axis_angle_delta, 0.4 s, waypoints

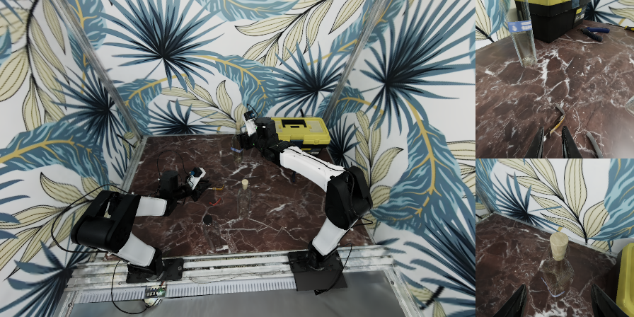R 469 -60 258, 82 41 -41, 45 -89 0, 64. L 324 117 93, 51 -77 -37, -83 -55 1, 18. Camera -118 2 813, 63 -3 -78, -5 -100 0

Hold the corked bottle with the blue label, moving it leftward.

right position: 1.7 0.8 -0.5; rotation: -0.74 0.28 -0.61 0.3; gripper: 6.5
left position: 0.0 0.0 0.0; rotation: -0.11 -0.21 -0.97 0.1; gripper: 1.9
